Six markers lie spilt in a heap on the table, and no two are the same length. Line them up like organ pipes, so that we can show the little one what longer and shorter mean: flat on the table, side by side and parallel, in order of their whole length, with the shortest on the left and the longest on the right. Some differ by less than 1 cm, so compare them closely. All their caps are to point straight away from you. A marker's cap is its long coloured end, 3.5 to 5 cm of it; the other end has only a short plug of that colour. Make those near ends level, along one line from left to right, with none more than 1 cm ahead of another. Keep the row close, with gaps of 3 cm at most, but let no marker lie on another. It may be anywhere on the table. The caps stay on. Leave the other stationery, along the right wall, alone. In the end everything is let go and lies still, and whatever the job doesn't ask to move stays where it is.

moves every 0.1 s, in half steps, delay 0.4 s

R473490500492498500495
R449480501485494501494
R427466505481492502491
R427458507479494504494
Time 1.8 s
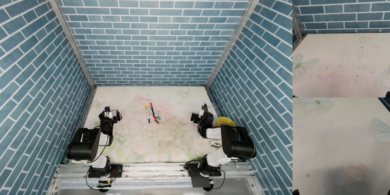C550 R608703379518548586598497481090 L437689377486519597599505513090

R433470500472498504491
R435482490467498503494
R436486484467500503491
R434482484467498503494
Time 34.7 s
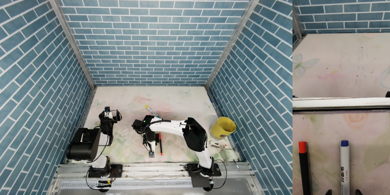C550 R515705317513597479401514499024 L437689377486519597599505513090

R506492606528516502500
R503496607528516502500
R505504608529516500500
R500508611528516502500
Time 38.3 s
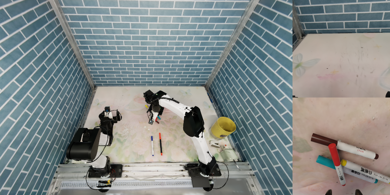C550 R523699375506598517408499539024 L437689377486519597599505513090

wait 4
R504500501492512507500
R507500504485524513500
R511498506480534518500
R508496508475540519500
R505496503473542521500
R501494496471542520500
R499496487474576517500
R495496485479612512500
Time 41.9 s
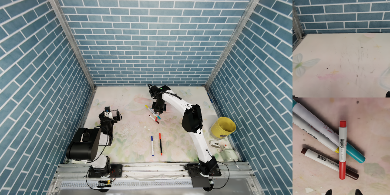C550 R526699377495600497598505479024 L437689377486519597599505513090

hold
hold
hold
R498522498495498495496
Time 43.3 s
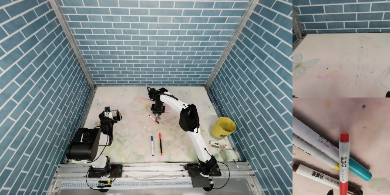C550 R525708377497600493598501478021 L437689377486519597599505513090

R498512491
R498514491
R500510492
R497502493
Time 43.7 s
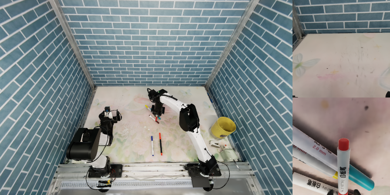C550 R525712377497600493598501478021 L437689377486519597599505513090

R500500492
R500500492
R500500492
R500500492
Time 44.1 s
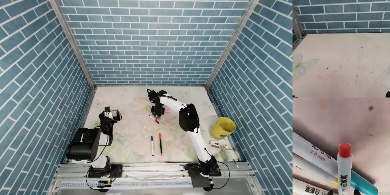C550 R525714377497600492598502478021 L437689377486519597599505513090

R502498492
R502498492
R503496497
R502490500
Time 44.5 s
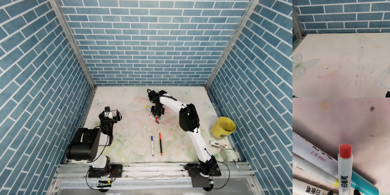C550 R525714377496600492598502478021 L437689377486519597599505513090

R499488504
R499488504
R499488504
R497488503
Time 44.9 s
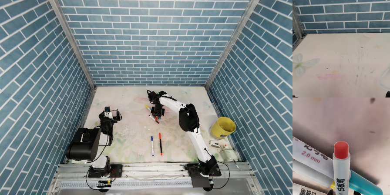C550 R525715376497599490597501478021 L437689377486519597599505513090

R498488502
R498488502
R498488502
R498492502
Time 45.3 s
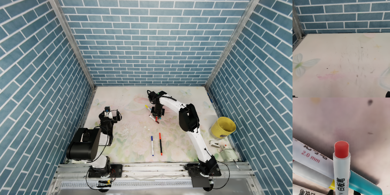C550 R525715376498600491598500478021 L437689377486519597599505513090

R498496500
hold
hold
hold
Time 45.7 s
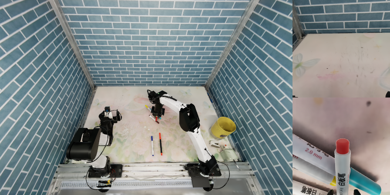C550 R525714376497600492597501478021 L437689377486519597599505513090

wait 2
R500502500500500498479
R500502500500500498479
R500502500500500498492
R500502500498500500492
R500472500502498500492
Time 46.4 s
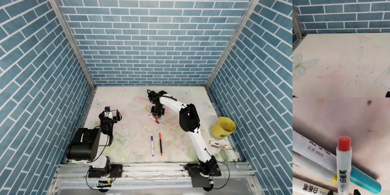C550 R525714376497600492598501478009 L437689377486519597599505513090

R498444498503498503492
R489436477505484503492
R478434458507470504492
R467454437508456502492
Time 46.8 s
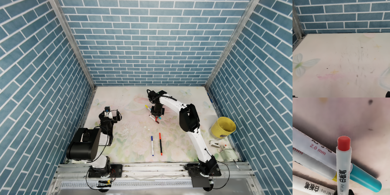C550 R525712376497600493598501478009 L437689377486519597599505513090

R465482427506446499492
R465508427505444497492
R465516437507442497492
R461512442510442500492
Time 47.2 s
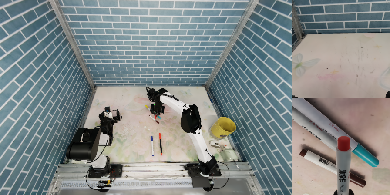C550 R521701372495600497599505488009 L437689377486519597599505513090

R459506444512442503492
R457502444512442503492
R457502445512442503492
R459504444510442500492
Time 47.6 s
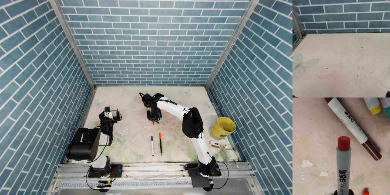C550 R515702359498600497599502516009 L437689377486519597599505513090

R461508442510442500492
R459506442509440498492
R460506440509440498492
R459506442509440498492
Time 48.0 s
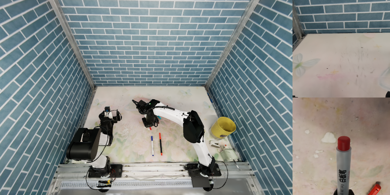C550 R508702348498600501590501543009 L437689377486519597599505513090

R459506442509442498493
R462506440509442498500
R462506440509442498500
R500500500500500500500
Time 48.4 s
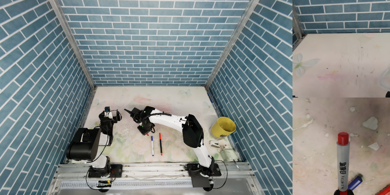C550 R501702337499600504574498568000 L437689377486519597599505513090

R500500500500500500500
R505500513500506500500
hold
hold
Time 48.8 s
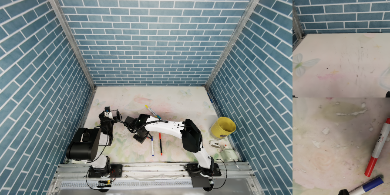C550 R496702327499600507556495583000 L437689377486519597599505513090

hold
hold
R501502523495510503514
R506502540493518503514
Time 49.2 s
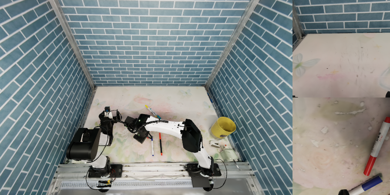C550 R497702328500600507557494582000 L437689377486519597599505513090

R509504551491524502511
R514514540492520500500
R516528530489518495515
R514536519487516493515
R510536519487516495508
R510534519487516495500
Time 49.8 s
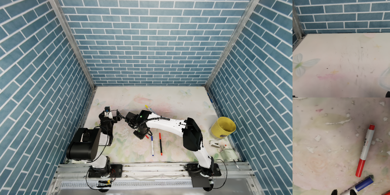C550 R497697336496600508564496577013 L437689377486519597599505513090

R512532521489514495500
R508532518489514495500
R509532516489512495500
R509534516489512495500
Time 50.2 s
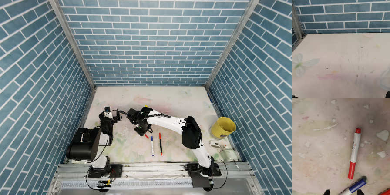C550 R498698338497600507567498574028 L437689377486519597599505513090

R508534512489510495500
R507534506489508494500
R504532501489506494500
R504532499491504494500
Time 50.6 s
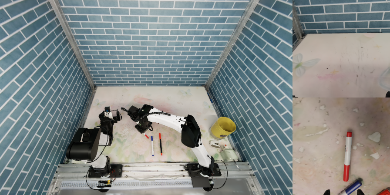C550 R499698342496600505571499570028 L437689377486519597599505513090

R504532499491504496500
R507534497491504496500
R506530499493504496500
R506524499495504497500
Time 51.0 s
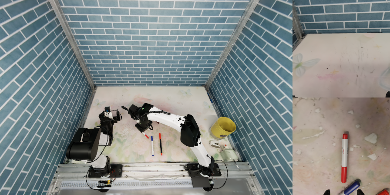C550 R499698343497600505573499569028 L437689377486519597599505513090

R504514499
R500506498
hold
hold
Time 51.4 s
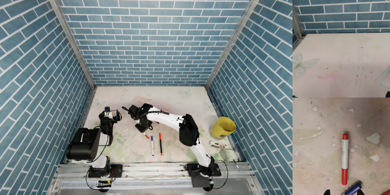C550 R500701342498600501574500568028 L437689377486519597599505513090

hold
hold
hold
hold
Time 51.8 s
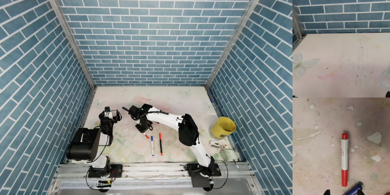C550 R500702342498600501574501567028 L437689377486519597599505513090

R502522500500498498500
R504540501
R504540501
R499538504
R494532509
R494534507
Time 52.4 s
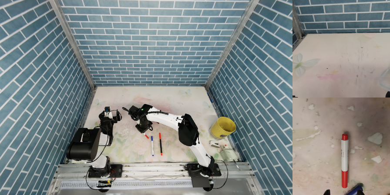C550 R500705342499600500574500567028 L437689377486519597599505513090

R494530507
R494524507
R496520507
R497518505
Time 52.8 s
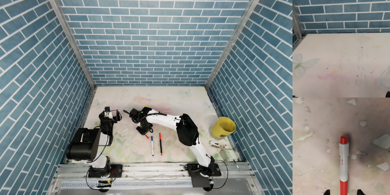C550 R501710341500600500574500567028 L437689377486519597599505513090

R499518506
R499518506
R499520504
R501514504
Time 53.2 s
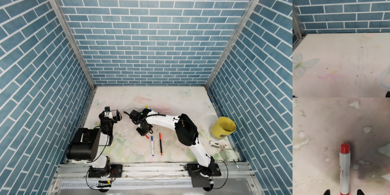C550 R500713342499600500574500567028 L437689377486519597599505513090

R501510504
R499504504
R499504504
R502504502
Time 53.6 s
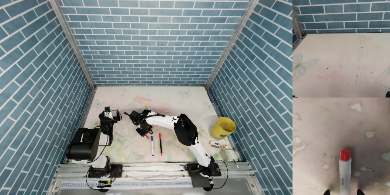C550 R500716342499600500574500567028 L437689377486519597599505513090

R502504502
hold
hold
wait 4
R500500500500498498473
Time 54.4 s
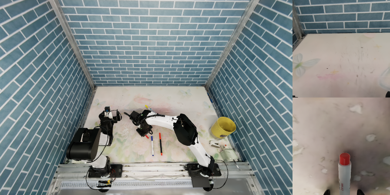C550 R500717342499600500574500567028 L437689377486519597599505513090

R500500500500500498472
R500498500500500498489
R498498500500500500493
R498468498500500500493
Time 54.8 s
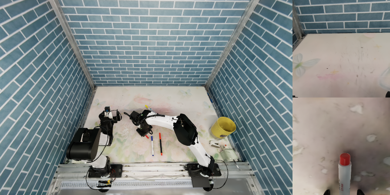C550 R500717342499600501574500568011 L437689377486519597599505513090

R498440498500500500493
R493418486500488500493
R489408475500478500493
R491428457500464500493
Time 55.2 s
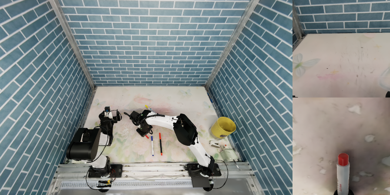C550 R501717342500600501574500568009 L437689377486519597599505513090

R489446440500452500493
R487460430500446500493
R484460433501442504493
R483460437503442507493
